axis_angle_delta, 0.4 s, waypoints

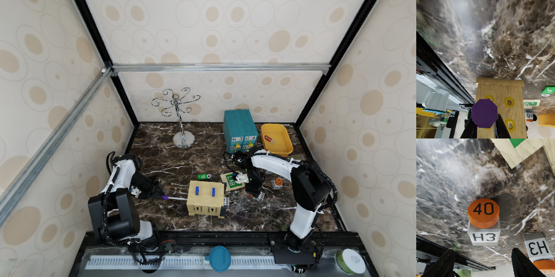R 216 -178 70, -19 -32 -93, 88 -47 -2, 62. L 167 279 118, -13 -52 -84, 99 -9 -10, 17. Camera -137 68 883, 65 0 -76, 0 -100 1

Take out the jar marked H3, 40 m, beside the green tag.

right position: -0.1 0.0 -0.1; rotation: -0.98 0.00 -0.19 1.0; gripper: 6.1
left position: 0.0 0.0 0.0; gripper: 0.0
